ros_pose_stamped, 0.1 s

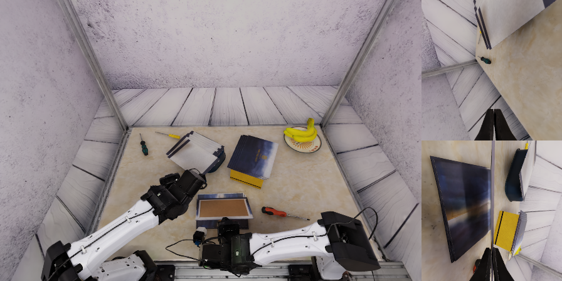R 155 20 118, 83 9 -55, 55 2 84, 1. L 270 219 211, 78 31 -55, -51 -19 -84, 0. Camera -130 58 880, 66 1 -75, 0 -100 -2
right_pose: {position: {x: 0.1551, y: 0.0197, z: 0.1180}, orientation: {x: 0.601, y: 0.643, z: 0.360, w: 0.310}}
right_gripper: {position: 0.0014}
left_pose: {position: {x: 0.2702, y: 0.2188, z: 0.2112}, orientation: {x: -0.725, y: 0.498, z: -0.263, w: 0.395}}
left_gripper: {position: 0.0000}

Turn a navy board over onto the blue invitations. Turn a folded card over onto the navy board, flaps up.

right_pose: {position: {x: 0.1550, y: 0.0220, z: 0.1170}, orientation: {x: 0.601, y: 0.643, z: 0.365, w: 0.305}}
right_gripper: {position: 0.0000}
left_pose: {position: {x: 0.2702, y: 0.2189, z: 0.2112}, orientation: {x: -0.726, y: 0.498, z: -0.263, w: 0.396}}
